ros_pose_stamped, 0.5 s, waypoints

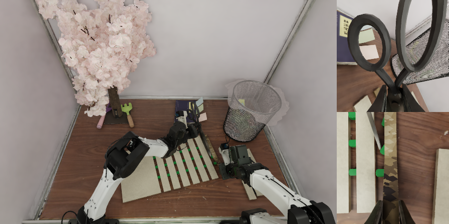R 246 -254 43, 45 11 -88, 25 -97 0, 21. L 450 -142 109, 68 -70 -21, -33 -55 77, 23. Camera -148 24 888, 66 -1 -75, 0 -100 2
right_pose: {position: {x: 0.2464, y: -0.2542, z: 0.0426}, orientation: {x: -0.963, y: -0.124, z: -0.238, w: 0.029}}
right_gripper: {position: 0.0213}
left_pose: {position: {x: 0.4498, y: -0.1420, z: 0.1092}, orientation: {x: 0.775, y: 0.041, z: 0.416, w: 0.474}}
left_gripper: {position: 0.0226}

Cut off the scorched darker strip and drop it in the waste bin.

right_pose: {position: {x: 0.2467, y: -0.2533, z: 0.0423}, orientation: {x: -0.962, y: -0.126, z: -0.238, w: 0.034}}
right_gripper: {position: 0.0000}
left_pose: {position: {x: 0.3999, y: -0.1662, z: 0.1092}, orientation: {x: 0.790, y: 0.019, z: 0.377, w: 0.484}}
left_gripper: {position: 0.0000}
